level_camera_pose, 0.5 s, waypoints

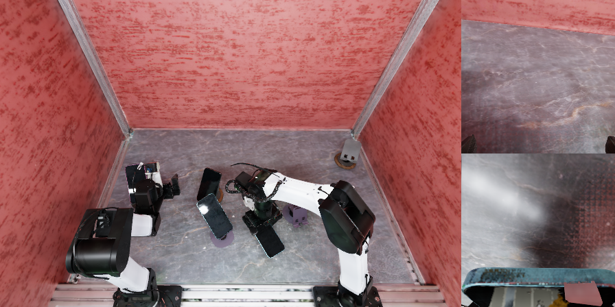R 114 826 335, 7 98 -17, 87 2 49, 72. L -255 777 511, 1 35 94, 99 -10 2, 95. Camera 881, 0 78 63, 100 0 0
R528707334507598483587502549072 L436694378501535594599490502095

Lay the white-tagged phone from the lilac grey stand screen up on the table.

R532714328516595474587499549045
